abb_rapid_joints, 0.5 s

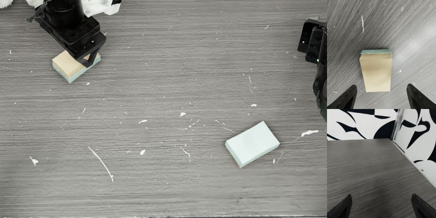R joints 10 95 21 49 32 5, 381 -329 96, 86 -38 -33, -36 -92 14, 91. L joints -21 117 88 -61 0 26, 353 168 61, -2 1 -100, -73 -69 1, 72. Camera -122 14 733, 46 -2 -89, 0 -100 2
T_ROB_R: MoveAbsJ [9.5,94.8,21.4,49.3,31.5,5.0], vmax, fine, tool0;
T_ROB_R: g_MoveTo 90.6;
T_ROB_L: MoveAbsJ [-20.6,116.6,88.2,-60.9,-0.1,25.6], vmax, fine, tool0;
T_ROB_L: g_MoveTo 72.5;

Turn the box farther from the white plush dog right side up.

T_ROB_L: MoveAbsJ [-20.0,118.2,84.2,-54.4,-0.2,25.6], vmax, fine, tool0;
T_ROB_L: g_MoveTo 71.7;
